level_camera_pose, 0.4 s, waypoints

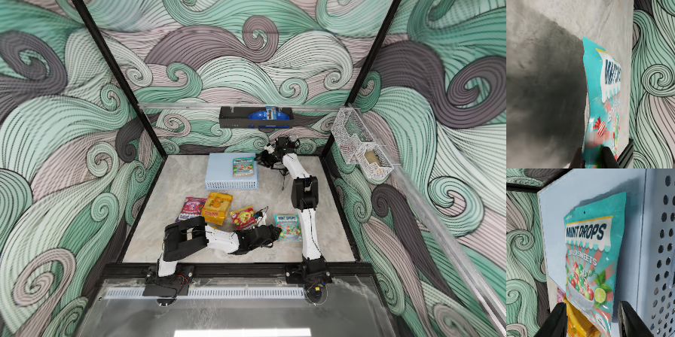R 36 749 684, -78 56 29, 58 81 0, 38. L 134 825 294, 75 48 46, 52 -86 5, 9. Camera 894, 1 77 64, 100 -1 0
R509687421422556529558581500038 L534706324575548546552414505009

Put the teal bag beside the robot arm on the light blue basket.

R509687421422556528558581500038 L532704326577545546548412504000
